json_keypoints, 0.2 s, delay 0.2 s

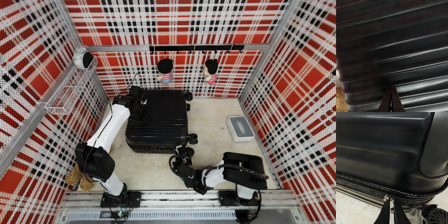R 224 9 103, 93 29 -23, 30 -95 0, 8. L 366 208 231, 36 -7 -93, -25 -97 -2, 0. Camera -121 55 878, 64 0 -77, -1 -100 -1
{"right": {"points": [112.7, -26.2, 130.1, 220.0, 22.0, 102.9, 228.4, -4.8, 102.9]}, "left": {"points": [322.6, 216.6, 343.0, 363.1, 198.4, 231.1, 368.0, 217.7, 231.5]}}

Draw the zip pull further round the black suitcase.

{"right": {"points": [114.2, 8.9, 127.0, 228.4, 34.6, 98.6, 231.2, 14.8, 99.1]}, "left": {"points": [318.6, 217.0, 324.1, 345.1, 201.4, 207.7, 350.0, 220.8, 207.9]}}
